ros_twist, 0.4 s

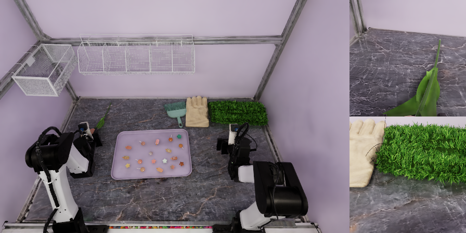R 394 -318 89, 92 0 -39, 1 -100 3, 91. L 457 369 60, 97 19 -17, 20 -98 1, 38. Camera -114 -61 857, 64 0 -77, 0 -100 -1

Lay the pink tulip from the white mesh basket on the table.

right_twist: {linear: {x: 0.000, y: 0.000, z: 0.000}, angular: {x: 0.00, y: 0.00, z: 0.00}}
right_gripper: {position: 0.091}
left_twist: {linear: {x: 0.003, y: 0.002, z: -0.017}, angular: {x: 0.00, y: 0.01, z: 0.01}}
left_gripper: {position: 0.024}
